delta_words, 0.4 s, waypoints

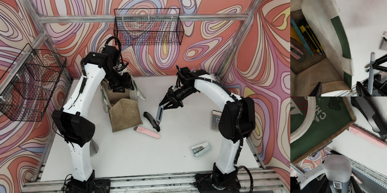R 92 634 445, -75 63 -20, 66 68 -32, 29. L -85 560 494, 43 88 19, 90 -43 -6, 49. Camera 827, 0 78 62, 100 0 0

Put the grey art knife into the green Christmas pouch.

R left 8 up 37 near 14 tipaway 3 ccw 3 tipleft 7 close 11 L right 28 up 50 near 46 tipaway 2 cw 1 tipright 4 open 1
